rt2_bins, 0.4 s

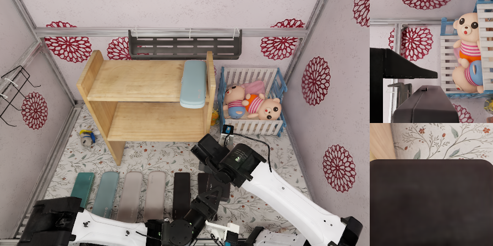R 227 -184 257, 59 -14 -79, -22 -98 1, 91. L 120 -159 252, 75 -66 -1, 0 2 -100, 26. Camera -127 -64 883, 64 0 -77, 0 -100 0

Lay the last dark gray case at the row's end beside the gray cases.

0 128 128 128 128 128 128 0 128 128 128 128 128 128 255
